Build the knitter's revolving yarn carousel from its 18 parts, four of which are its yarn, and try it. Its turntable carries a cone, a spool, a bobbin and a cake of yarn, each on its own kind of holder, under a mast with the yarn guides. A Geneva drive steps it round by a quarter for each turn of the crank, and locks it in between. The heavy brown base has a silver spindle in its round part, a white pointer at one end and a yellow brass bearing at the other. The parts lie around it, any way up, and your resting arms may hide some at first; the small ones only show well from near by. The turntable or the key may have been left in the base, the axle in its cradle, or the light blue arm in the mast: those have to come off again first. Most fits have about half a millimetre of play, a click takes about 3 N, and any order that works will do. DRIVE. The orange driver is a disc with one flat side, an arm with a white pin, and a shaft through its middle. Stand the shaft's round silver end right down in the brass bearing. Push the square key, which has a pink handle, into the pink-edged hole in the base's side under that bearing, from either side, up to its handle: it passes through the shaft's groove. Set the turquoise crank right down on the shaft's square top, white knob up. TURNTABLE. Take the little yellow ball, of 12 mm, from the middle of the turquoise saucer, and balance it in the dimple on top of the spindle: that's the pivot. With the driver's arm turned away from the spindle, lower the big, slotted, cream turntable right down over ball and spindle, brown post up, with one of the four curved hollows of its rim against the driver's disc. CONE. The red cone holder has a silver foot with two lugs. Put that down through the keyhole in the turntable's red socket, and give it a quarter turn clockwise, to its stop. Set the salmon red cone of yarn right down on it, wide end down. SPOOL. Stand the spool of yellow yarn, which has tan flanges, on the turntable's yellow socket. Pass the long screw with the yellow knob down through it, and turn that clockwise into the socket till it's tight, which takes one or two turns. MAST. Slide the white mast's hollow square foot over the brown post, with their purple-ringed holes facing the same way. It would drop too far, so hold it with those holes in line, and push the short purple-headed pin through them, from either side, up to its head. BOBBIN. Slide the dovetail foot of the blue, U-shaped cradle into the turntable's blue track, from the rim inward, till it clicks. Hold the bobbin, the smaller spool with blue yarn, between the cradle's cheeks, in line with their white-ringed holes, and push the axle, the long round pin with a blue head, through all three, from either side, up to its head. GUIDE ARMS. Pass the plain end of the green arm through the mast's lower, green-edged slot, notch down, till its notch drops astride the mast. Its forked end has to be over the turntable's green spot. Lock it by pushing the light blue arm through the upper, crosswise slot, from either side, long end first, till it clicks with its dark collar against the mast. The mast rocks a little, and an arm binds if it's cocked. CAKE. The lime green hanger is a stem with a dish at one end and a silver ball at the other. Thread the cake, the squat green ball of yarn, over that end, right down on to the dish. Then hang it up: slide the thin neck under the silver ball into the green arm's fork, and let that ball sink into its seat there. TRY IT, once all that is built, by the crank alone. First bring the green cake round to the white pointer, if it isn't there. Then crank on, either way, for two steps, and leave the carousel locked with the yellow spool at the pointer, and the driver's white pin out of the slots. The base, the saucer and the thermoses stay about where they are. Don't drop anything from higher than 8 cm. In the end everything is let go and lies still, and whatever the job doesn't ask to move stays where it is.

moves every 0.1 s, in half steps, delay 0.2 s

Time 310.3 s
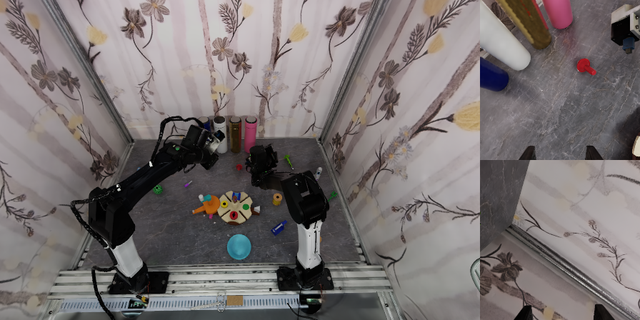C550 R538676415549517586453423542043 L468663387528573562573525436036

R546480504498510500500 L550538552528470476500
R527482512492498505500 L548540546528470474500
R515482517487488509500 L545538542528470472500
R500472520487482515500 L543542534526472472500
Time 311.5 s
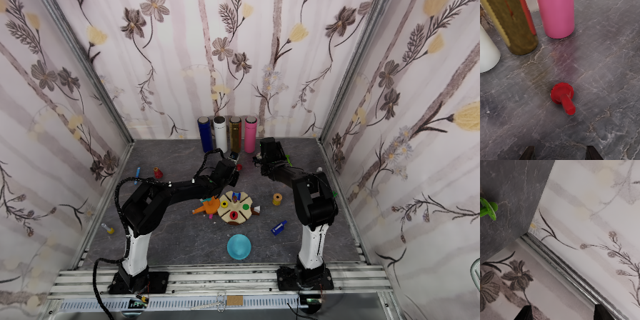C550 R545677417541536584455428553043 L488697392524557579591515461036

R485450483485482533500 L503500512510492495500
R484448473481482537500 L499486512510492495500
R485446469483484537500 L497488512508492497500
R485454467485486533500 L497488512508492497500
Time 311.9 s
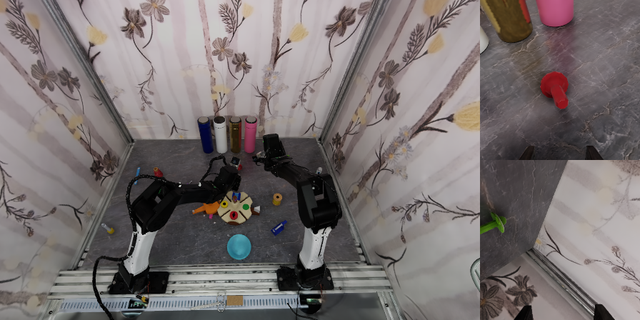C550 R543676416531547583459428556043 L490704392524556579592512464036

R489462469486490527500 L497490510508494497500
R490466473488492523500 L497490510508494497500
R494460475492494521500 L497490510508494497500
R496452476494496522500 L497492508506494497500
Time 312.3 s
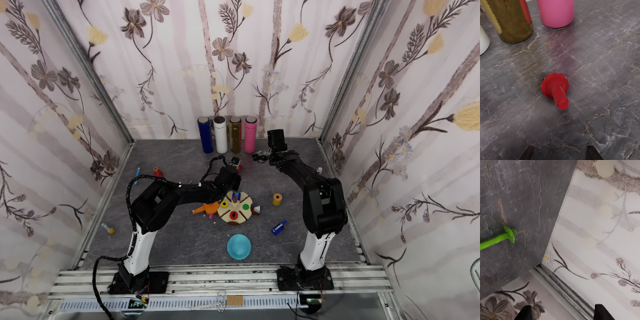C550 R541673412520558579464429561043 L490704392524555580593512464036

R498446476496496520500 L498496506504496498500
R498442482500498518500
R499448486503498514500
R499454490505500512500 L500506498
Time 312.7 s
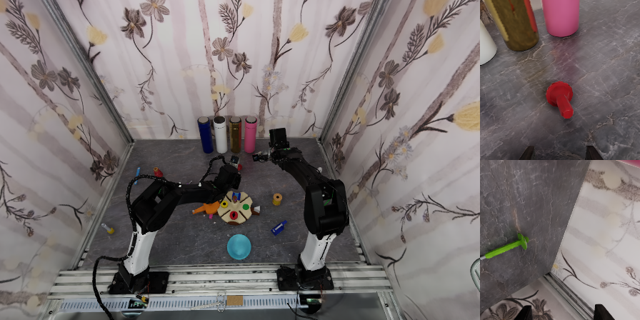C550 R541673410514564576467431564043 L490702393522552582594512467036

R503456492505500508500 L500506498
R502454494507500509500 L500504498
R504454494507500509500
R504456496507500507500
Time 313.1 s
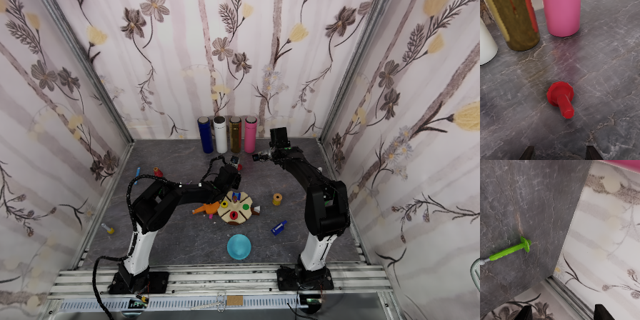C550 R540672409512565575469431565043 L490703393522552582594512467036

R500466500506500504500
R498488500
R498506500
R500514498
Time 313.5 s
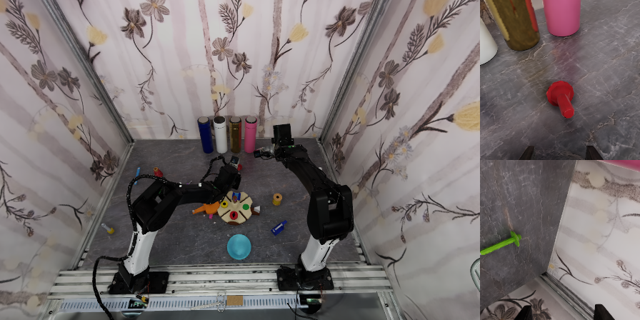C550 R541665408510562578471427562043 L490703393522552582594512467036

R500512498
R500510500
R500510500
R500510500
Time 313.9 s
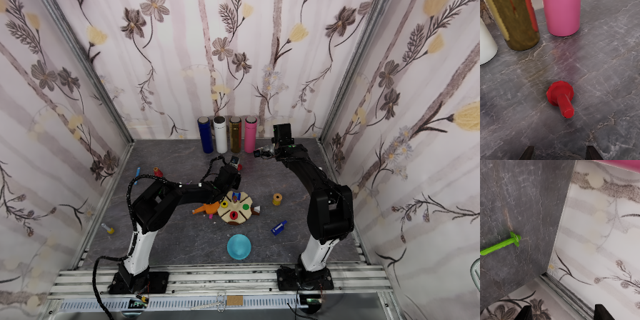C550 R541665408510563577471427563043 L490703393522552582594512467036

R500510500
R500510500
R500510500
R500510500
R500508500
R500510500
R500508500
R500508500
R500506502
R500504502
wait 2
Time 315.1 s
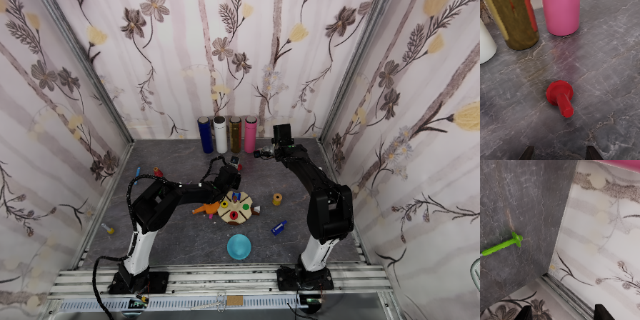C550 R541666408510563577471428563043 L490703393522552582594512467036

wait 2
R513506485495508494493 L483496509498496502500
R529514470489516489493 L469492515498494502500
R544518452485524483500 L448480528498488502500
R555518438482530478500 L428464540500484502500
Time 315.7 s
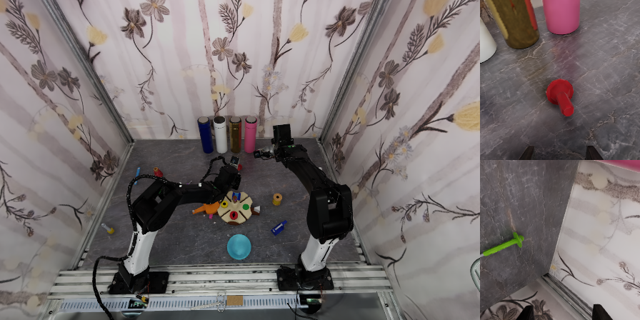C550 R541667408511564576471429564039 L489704393522553582593513467036

R556508434484530477500 L422450544500482500500
R556490430488530475500 L422432544504482498500
R558478427490530475500 L426414542506482495500
R558474425492528473500 L430404542511482493500
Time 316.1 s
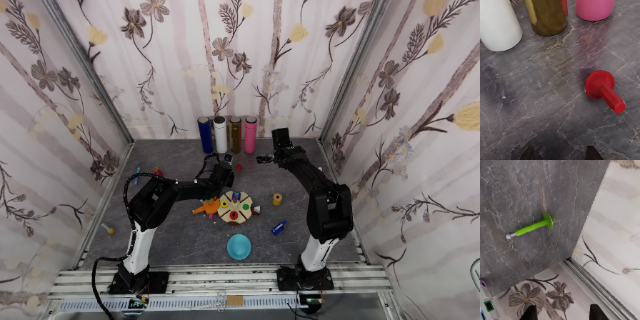C550 R548673401526570567473439574037 L479706397513558581595515473036

R558472425492528471500 L428404542511482493500
R557474422490526471500 L426404540511482493500
R556472424490526471500 L426404540511482493500
R555472422489522469500 L424400540513482491500
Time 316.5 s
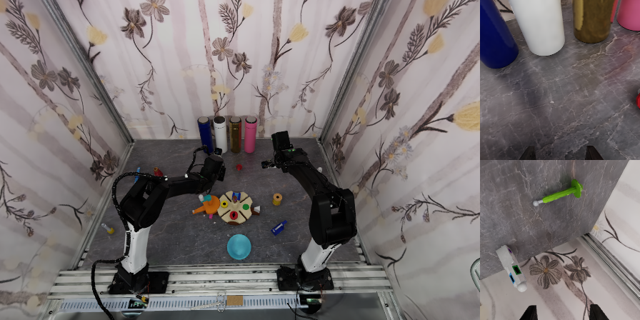C550 R555672393542569559475446580037 L468700402506558581597516482036

R551470420489520469500 L425398538515482491500
R547470420487518467500 L423400536517482491500
R535480421480508470500 L427432532517482491500
R523490420472500474500 L432464526515484493500
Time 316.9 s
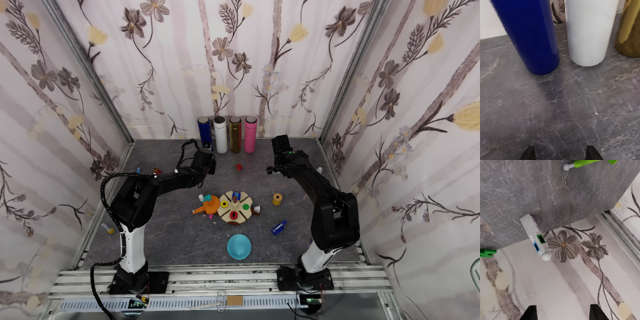C550 R561672384555566550476455586037 L456695407498558582598515491036

R516494433476496480500 L450480520513488493500
R499508442469486487500 L471480512510492495500
R486520447464478495500 L489472511510496495500
R476530446458472498500 L499468510512498495500
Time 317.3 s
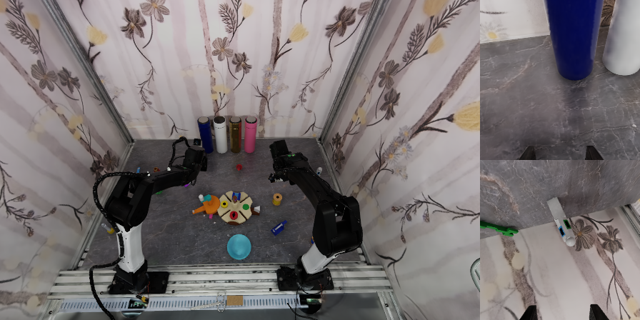C550 R563673376562566543473467590037 L446694409493557582599515499036

R469536443454470502500 L497468510510498495500
R467538439452468504500 L497470508510498495500
R467538437451468506500 L497470508510498497500
R470542431449468506500 L497470508510498497500
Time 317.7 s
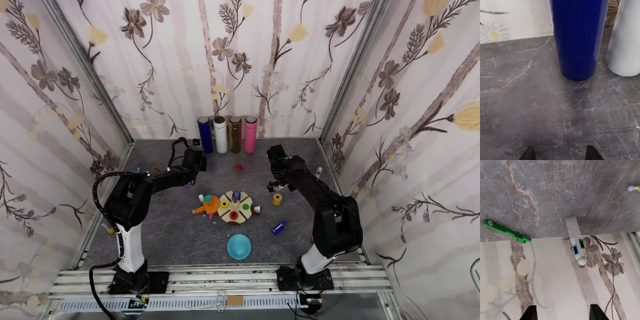C550 R559678370557573538462483591037 L445694409493556583599514499036

R470540427447468506500 L497470508508498497500
R470538423447466508500 L496474506506498497500
R470538421445466507500 L496478504506498499500
R473538415445466507500 L496478504
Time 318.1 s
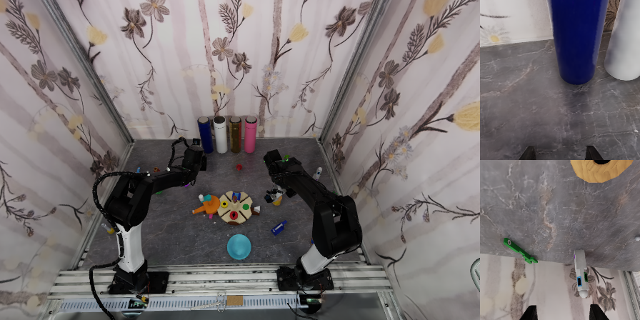C550 R554684364549582529450499586037 L446694410493555584599513499036

R473534413445466507500 L498484504
R471534415447468510500 L498492502
R471530417449468510500
R460534445463474513500
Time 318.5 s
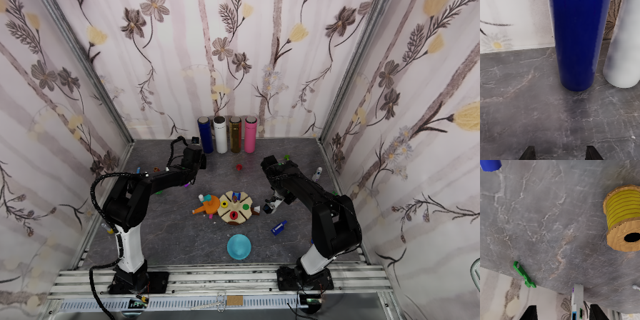C550 R549690355541589518437513576037 L446691411493552585599512500036

R452540470477478516500
R447538506495486518500
R443534533510492519500
R446526548519496518500
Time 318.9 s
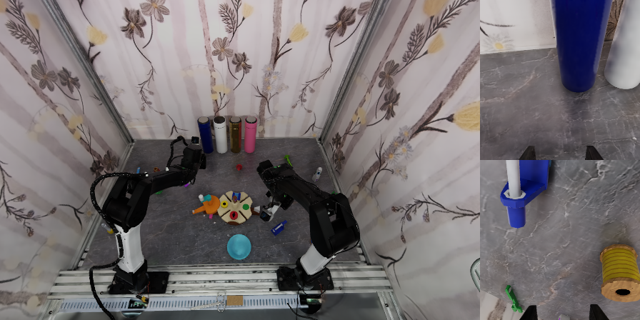C550 R543695350532594511427517566037 L445691411493552585599512501036

R447522556525500518500
R447520562528504520500
R453516558527506518500
R447512560528508520500
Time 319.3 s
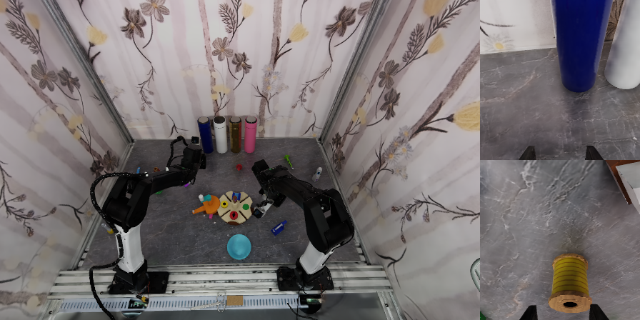C550 R535700358523595522424503565037 L445691411493552585599512501036

R442508565530508521500
R449506554527506518500
R447502558528506522500
R443498561530506525500
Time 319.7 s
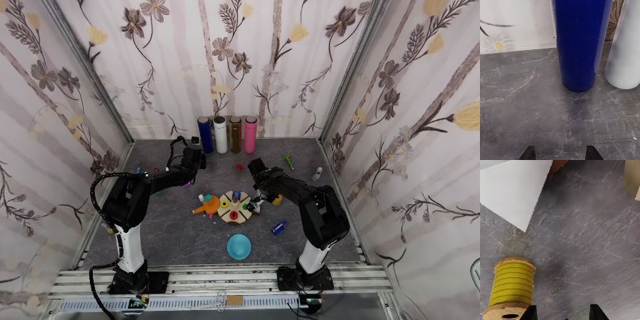C550 R527702368515592536427486567037 L445691411493552585599512501036

R449498552526506522500
R441494555528504524500
R437490559530504527500
R446490550524504524500
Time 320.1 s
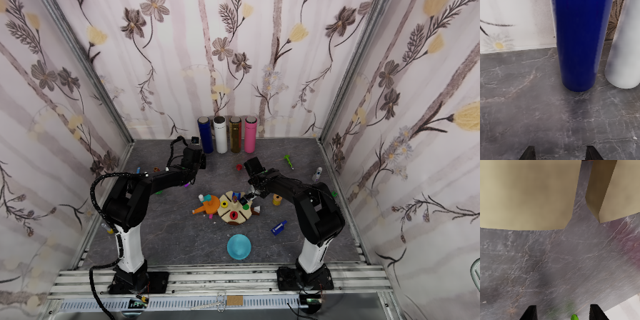C550 R520702377507587549431469565037 L445691411493552585599513501036

R442486551528504526500
R429482556531504533500
R432486548528504530500
R432488543524502528500
